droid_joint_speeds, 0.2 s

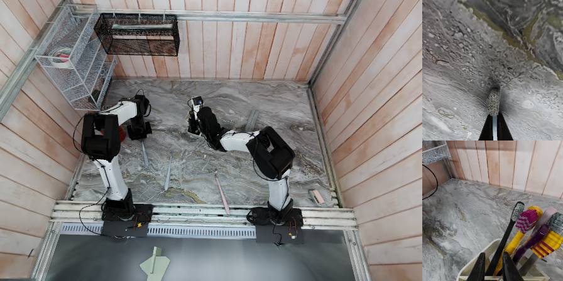R joints 44 111 64 28 13 10, 415 54 140, 81 48 -33, 48 -87 -10, 20. L joints -4 113 76 -56 -8 -26, 341 308 15, -5 14 -99, 36 -92 -15, 6. Camera -198 -47 961, 50 2 -87, 3 -100 0

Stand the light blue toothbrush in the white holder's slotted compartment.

[0.07, -0.42, -0.26, -0.19, 0.07, 0.04, 0.78, -0.02, -0.75, -0.39, 0.18, 0.08, 0.28, 1.00]
